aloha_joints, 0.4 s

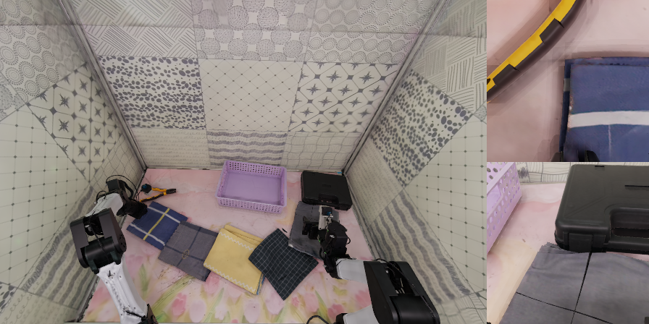R joints 1 90 22 45 0 1, 391 -301 88, 92 0 -39, -1 -100 -2, 92. L joints 27 128 95 -39 14 48, 457 487 21, 37 -11 -92, -39 -92 -5, 14. Camera -47 36 888, 70 -2 -72, 0 -100 3
[0.467, 2.229, 1.652, -0.686, 0.249, 0.846, 0.15, 0.012, 1.567, 0.389, 0.790, 0.003, 0.022, 1.00]

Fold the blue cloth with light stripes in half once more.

[0.463, 2.230, 1.625, -0.678, 0.248, 0.850, 0.04, 0.012, 1.567, 0.389, 0.790, 0.003, 0.022, 1.00]
